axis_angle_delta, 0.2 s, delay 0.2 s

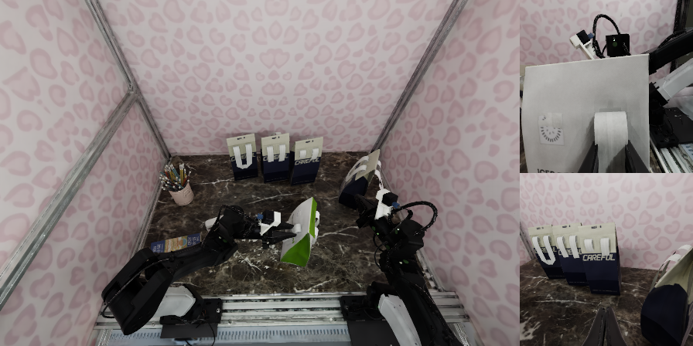R 294 -270 244, 94 35 1, 35 -93 -10, 0. L 177 -28 248, -6 -100 1, -100 6 -5, 23. Camera -103 70 877, 63 0 -77, -2 -100 -1

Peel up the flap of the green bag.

right position: -2.9 5.1 -0.9; rotation: -0.06 0.02 1.00 14.8
left position: -0.9 4.2 -2.5; rotation: 0.30 -0.14 0.94 3.7; gripper: 0.0
